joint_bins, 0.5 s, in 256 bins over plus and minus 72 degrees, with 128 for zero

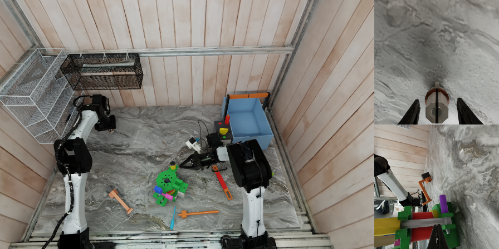R joints 14 119 61 -9 -74 12, 324 -59 69, -13 96 -26, 22 -22 -95, 0. L joints 3 149 137 -57 -3 -7, 586 335 40, 35 7 -93, 17 -99 -1, 47. Camera -115 -96 903, 63 1 -78, -2 -100 -3

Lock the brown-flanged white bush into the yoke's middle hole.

128 128 128 128 128 128 0 128 128 127 129 128 128 131
